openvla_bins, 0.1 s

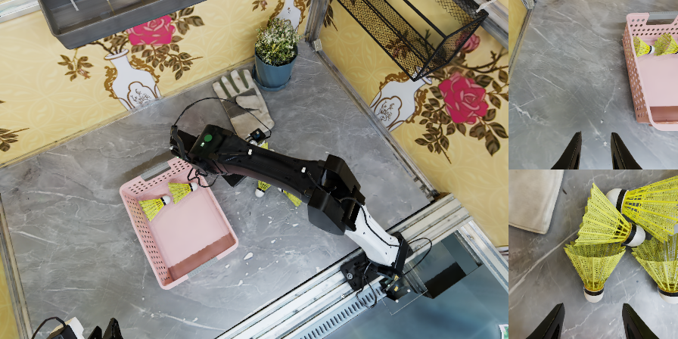R -49 -11 733, 19 3 98, 67 72 -16, 55. L -287 310 503, -36 -39 85, 88 -45 17, 30. Camera 754, 1 -34 -94

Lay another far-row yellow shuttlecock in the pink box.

131 129 135 127 129 128 149 128 128 128 128 128 128 82
